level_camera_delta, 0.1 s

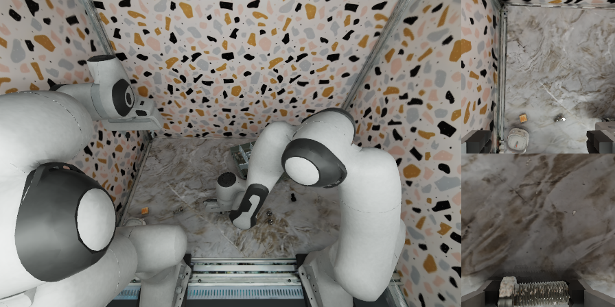R -5 881 381, 0 100 0, 100 0 7, 50. L -338 511 521, 0 100 0, 100 0 3, 78. Camera 894, 1 76 65, 100 -1 0

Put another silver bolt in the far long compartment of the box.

R501492502500499500489 L500500500500500500501
